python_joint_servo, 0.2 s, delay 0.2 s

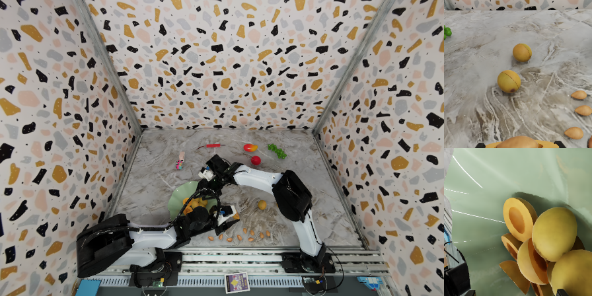R joints 50 123 92 -30 -41 43, 243 146 82, -25 69 -68, 19 -65 -73, 51. L joints -62 71 13 41 5 9, 147 -4 118, 37 -88 -29, -93 -35 -13, 44. Camera -137 54 876, 65 -1 -76, 0 -100 1
right.servo_j([0.870, 2.155, 1.608, -0.524, -0.707, 0.758])
right.gripper.move(0.051)
left.servo_j([-1.077, 1.241, 0.224, 0.711, 0.093, 0.154])
left.gripper.move(0.044)

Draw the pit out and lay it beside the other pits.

right.servo_j([0.785, 1.993, 1.555, -0.697, -0.770, 0.654])
right.gripper.move(0.052)
left.gripper.move(0.043)
